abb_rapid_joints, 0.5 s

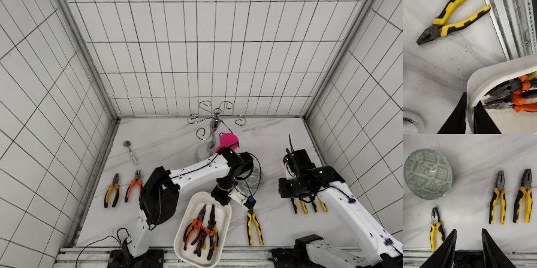R joints 13 61 53 -65 4 13, 210 -267 136, 29 0 -96, 0 -100 0, 40. L joints -57 119 105 -82 10 65, 180 -25 105, -21 1 -98, -83 54 18, 9. Camera -132 57 884, 65 0 -76, -1 -100 -1
T_ROB_R: MoveAbsJ [13.2,61.4,52.6,-65.2,3.8,13.1], vmax, fine, tool0;
T_ROB_R: g_MoveTo 39.5;
T_ROB_L: MoveAbsJ [-57.5,119.4,104.9,-82.2,9.6,64.9], vmax, fine, tool0;
T_ROB_L: g_MoveTo 9.5;

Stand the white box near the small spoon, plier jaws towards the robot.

T_ROB_R: g_MoveTo 39.7;
T_ROB_L: MoveAbsJ [-51.5,103.4,82.8,-72.8,11.2,45.5], vmax, fine, tool0;
T_ROB_L: g_MoveTo 0.0;
